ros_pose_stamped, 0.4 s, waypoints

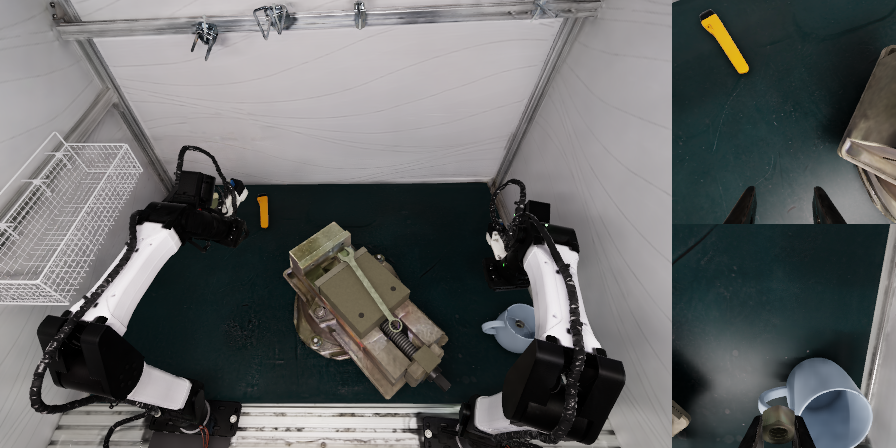R 291 -375 166, 22 -5 -97, 11 -99 7, 18. L 373 245 218, 52 -19 -83, -34 -94 0, 36. Camera -118 -63 870, 63 8 -78, 8 -100 -4
right_pose: {position: {x: 0.2908, y: -0.3750, z: 0.1659}, orientation: {x: 0.992, y: 0.059, z: 0.109, w: 0.030}}
right_gripper: {position: 0.0181}
left_pose: {position: {x: 0.3734, y: 0.2447, z: 0.2182}, orientation: {x: 0.942, y: -0.164, z: 0.287, w: 0.051}}
left_gripper: {position: 0.0358}

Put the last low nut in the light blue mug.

right_pose: {position: {x: 0.2329, y: -0.4457, z: 0.1454}, orientation: {x: 0.991, y: 0.013, z: 0.122, w: 0.062}}
right_gripper: {position: 0.0000}
left_pose: {position: {x: 0.3734, y: 0.2446, z: 0.2183}, orientation: {x: 0.942, y: -0.164, z: 0.288, w: 0.051}}
left_gripper: {position: 0.0360}
